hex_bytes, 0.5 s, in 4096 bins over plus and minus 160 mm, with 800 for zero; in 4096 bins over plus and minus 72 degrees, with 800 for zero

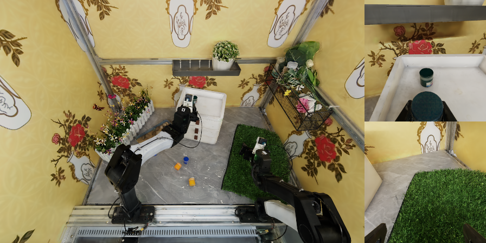R 389 761 449, 21 34 92, 96 9 -25, 93. L 40 571 596, 28 12 95, 96 2 -28, 32. Camera 875, -1 76 65, 100 1 0

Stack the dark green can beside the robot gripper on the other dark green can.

8008008008008008000008017F98077F980B7FDFFF
